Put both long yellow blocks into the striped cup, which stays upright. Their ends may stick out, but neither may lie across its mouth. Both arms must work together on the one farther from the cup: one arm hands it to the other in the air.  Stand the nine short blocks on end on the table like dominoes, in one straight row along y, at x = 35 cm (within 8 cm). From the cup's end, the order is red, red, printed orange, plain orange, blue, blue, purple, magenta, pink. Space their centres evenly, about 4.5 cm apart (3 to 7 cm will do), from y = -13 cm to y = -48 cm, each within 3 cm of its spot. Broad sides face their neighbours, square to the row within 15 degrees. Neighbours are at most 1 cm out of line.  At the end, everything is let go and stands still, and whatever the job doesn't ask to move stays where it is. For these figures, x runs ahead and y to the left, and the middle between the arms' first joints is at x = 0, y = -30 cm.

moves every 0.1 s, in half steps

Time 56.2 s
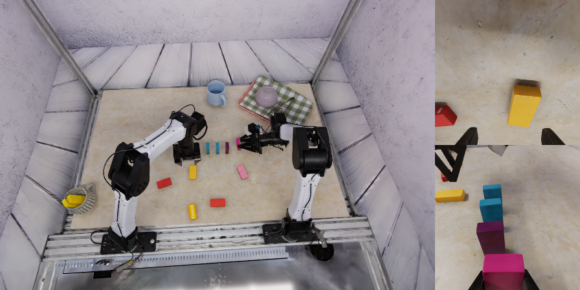C561 R522726375405531500501503600028 L468728350498598481599505512052

R493472483509480536490 L532500492482526487500
R494472485504488528490 L522494490487516489500
R496474489500492525490 L517490493490510490500
R498472488497498520490 L515490494492504490500
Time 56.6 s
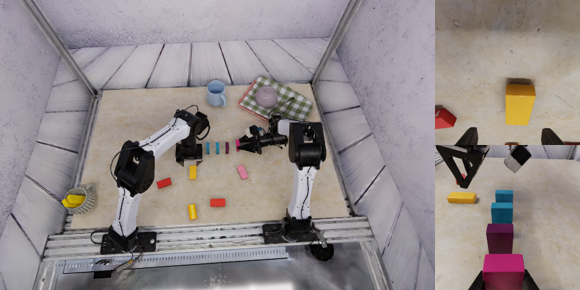C561 R521727373403524493492499600028 L469729349496597477600505504052

R498472492496500518490 L516490496494502489500
R499472494495502516490 L516492496494502489500
R499472498494504515490 L516494496497502490500
R499474503496504514490 L513494500498502492500
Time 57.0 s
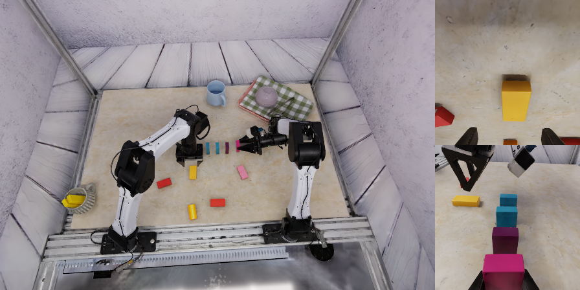C561 R521726372403521492491498600028 L470728348498597475600502503052

R499478503495504512490 L509496500499500494500
R499484503498504508490 L507498501
R499490503
R498496501
